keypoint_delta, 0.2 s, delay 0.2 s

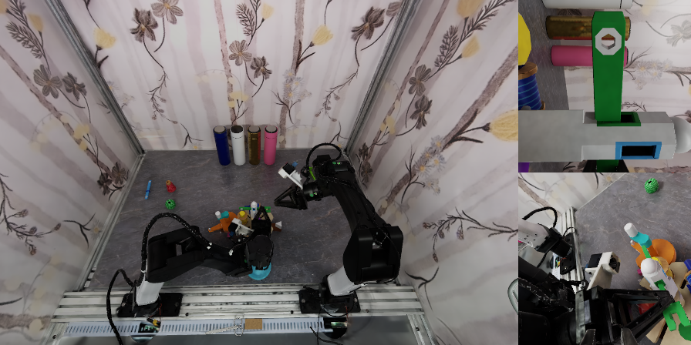R 66 619 392, -90 42 -8, 18 54 82, 17. L 14 721 415, 4 1 100, -1 -100 1, 12. Camera 877, 0 77 64, 100 0 0

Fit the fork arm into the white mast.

R500500500500499500500499500 L499500494498488501498515500
